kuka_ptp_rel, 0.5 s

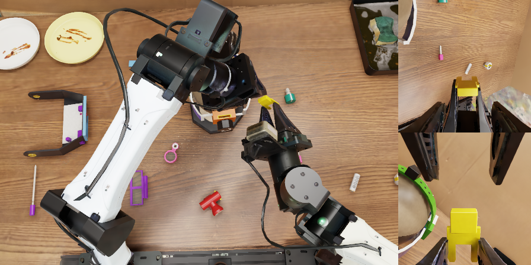R joints 47 52 23 26 40 -39, 292 -101 269, 99 12 -1, 10 -75 66, 25. L joints -34 106 122 -75 29 -51, 307 -58 316, 9 -64 -76, 9 -75 65, 39. Camera 36 34 888, 33 1 -94, -3 -100 -3

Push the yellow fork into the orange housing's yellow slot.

R: GRIP(0.0)
L: PTP_REL {A1 -2.08, A2 -1.66, A3 -6.02, A4 6.43, A5 -2.81, A6 -2.35}
L: GRIP(38.0)
